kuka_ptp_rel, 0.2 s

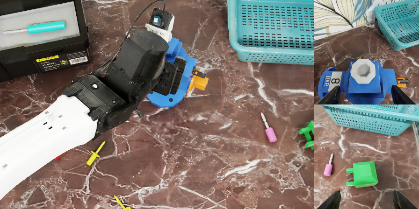R joints -39 49 21 -17 -36 -33, 248 -375 111, 80 11 -59, 15 -99 3, 75. L joints -43 101 77 -14 -15 -10, 406 -4 200, 74 -33 -59, -41 -91 -1, 74. Camera 7 -2 857, 41 1 -91, 0 -100 -1

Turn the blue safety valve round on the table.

R: GRIP(75.8)
L: PTP_REL {A1 0.19, A2 1.43, A3 0.95, A4 0.42, A5 0.11, A6 -0.11}
L: GRIP(75.8)
